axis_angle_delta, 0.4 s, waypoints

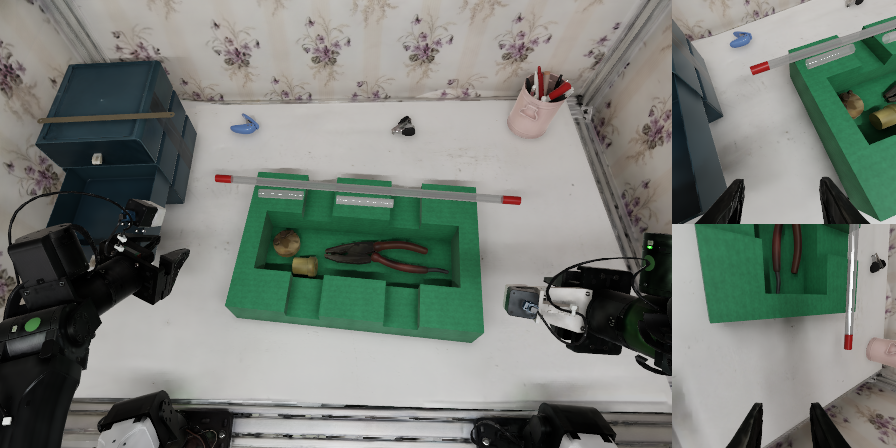R 183 -277 204, 51 20 -84, 86 -12 49, 32. L 267 298 171, 74 -27 -62, -41 -91 -9, 50. Camera 5 -5 748, 47 5 -88, 2 -100 -4

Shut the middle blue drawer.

right position: 0.0 0.0 0.0; rotation: 0.83 0.56 -0.03 0.1; gripper: 3.2
left position: -4.3 13.1 -3.3; rotation: -0.27 -0.47 0.84 28.2; gripper: 5.0
